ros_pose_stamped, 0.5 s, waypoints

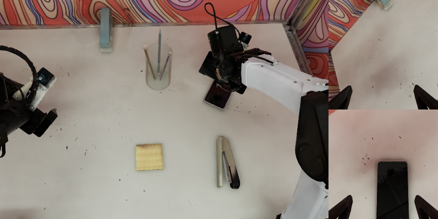R 465 -219 71, 52 -19 -83, -49 -87 -10, 92. L 340 295 135, 72 -6 -69, -48 -76 -44, 91. Camera 0 5 723, 47 -5 -88, -3 -100 4
right_pose: {position: {x: 0.4646, y: -0.2192, z: 0.0708}, orientation: {x: 0.922, y: -0.256, z: 0.289, w: 0.023}}
right_gripper: {position: 0.0924}
left_pose: {position: {x: 0.3396, y: 0.2953, z: 0.1354}, orientation: {x: -0.859, y: 0.331, z: -0.375, w: 0.112}}
left_gripper: {position: 0.0913}

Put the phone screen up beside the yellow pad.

right_pose: {position: {x: 0.4627, y: -0.2212, z: 0.0688}, orientation: {x: 0.923, y: -0.258, z: 0.286, w: 0.031}}
left_pose: {position: {x: 0.3407, y: 0.3044, z: 0.1301}, orientation: {x: -0.867, y: 0.324, z: -0.358, w: 0.125}}
left_gripper: {position: 0.0920}
